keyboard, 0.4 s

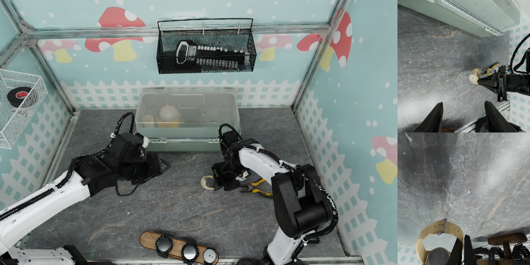R 64 806 386, -39 92 -8, 39 8 -92, 3. L -123 671 385, 54 72 43, 79 -61 5, 51. Camera 886, 0 78 62, 100 0 0

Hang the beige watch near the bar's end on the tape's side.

R> a45 r20 w3 j10 x3 L> x1
